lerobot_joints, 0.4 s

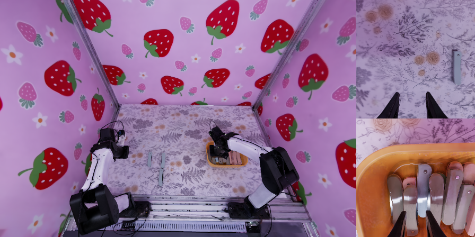R joints 27 97 60 -47 6 27, 293 -175 55, 20 -1 -98, -2 -100 1, 26. L joints 18 71 51 -50 7 17, 261 368 126, 36 -1 -93, -1 -100 1, 34. Camera -104 52 895, 63 1 -78, 1 -100 0
{"right_j1.pos": 26.7, "right_j2.pos": 96.8, "right_j3.pos": 60.3, "right_j4.pos": -47.3, "right_j5.pos": 6.0, "right_j6.pos": 26.6, "right_grip.pos": 28, "left_j1.pos": 18.2, "left_j2.pos": 70.7, "left_j3.pos": 50.7, "left_j4.pos": -49.6, "left_j5.pos": 7.0, "left_j6.pos": 17.2, "left_grip.pos": 37}

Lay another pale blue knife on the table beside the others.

{"right_j1.pos": 23.7, "right_j2.pos": 95.0, "right_j3.pos": 61.3, "right_j4.pos": -48.7, "right_j5.pos": 5.4, "right_j6.pos": 22.8, "right_grip.pos": 28, "left_j1.pos": 18.2, "left_j2.pos": 70.7, "left_j3.pos": 50.7, "left_j4.pos": -49.6, "left_j5.pos": 7.0, "left_j6.pos": 17.2, "left_grip.pos": 37}
